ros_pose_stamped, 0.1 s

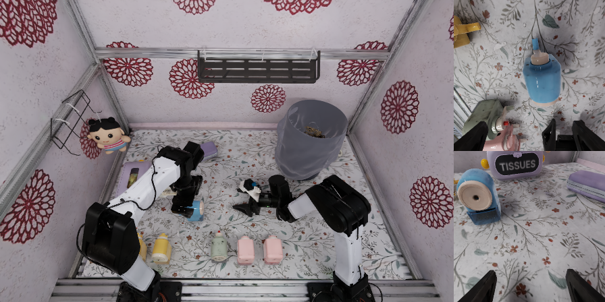R 329 15 36, 24 91 -35, 97 -26 -2, 75. L 253 183 144, -2 -8 -100, 98 -17 -1, 88. Camera -131 59 879, 65 0 -76, 0 -100 0
right_pose: {position: {x: 0.3294, y: 0.0149, z: 0.0362}, orientation: {x: -0.655, y: -0.497, z: -0.447, w: 0.351}}
right_gripper: {position: 0.0747}
left_pose: {position: {x: 0.2532, y: 0.1831, z: 0.1440}, orientation: {x: 0.766, y: 0.642, z: -0.033, w: 0.025}}
left_gripper: {position: 0.0877}

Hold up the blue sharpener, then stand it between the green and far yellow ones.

right_pose: {position: {x: 0.3293, y: 0.0149, z: 0.0361}, orientation: {x: -0.655, y: -0.497, z: -0.447, w: 0.351}}
right_gripper: {position: 0.0757}
left_pose: {position: {x: 0.2656, y: 0.1878, z: 0.1368}, orientation: {x: 0.731, y: 0.681, z: -0.035, w: 0.025}}
left_gripper: {position: 0.0878}
